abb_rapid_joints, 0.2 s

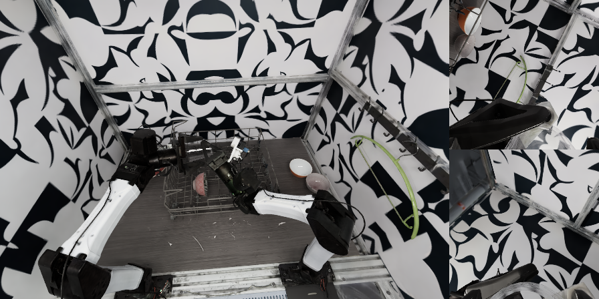R joints 51 94 58 65 9 64, 331 46 400, 68 56 47, 57 0 -82, 58. L joints -16 78 78 -17 49 -101, 329 68 376, 36 -91 -21, 46 -2 89, 86. Camera -125 10 862, 68 -5 -73, -8 -100 -1
T_ROB_R: MoveAbsJ [50.5,94.0,58.0,64.6,9.2,63.7], vmax, fine, tool0;
T_ROB_R: g_MoveTo 58.4;
T_ROB_L: MoveAbsJ [-16.0,77.6,77.9,-16.7,48.5,-100.8], vmax, fine, tool0;
T_ROB_L: g_MoveTo 85.6;

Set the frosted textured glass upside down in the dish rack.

T_ROB_R: MoveAbsJ [50.4,94.0,57.6,64.4,10.0,63.3], vmax, fine, tool0;
T_ROB_R: g_MoveTo 43.7;
T_ROB_L: MoveAbsJ [-15.7,71.0,77.0,-21.3,47.7,-101.0], vmax, fine, tool0;
T_ROB_L: g_MoveTo 86.6;
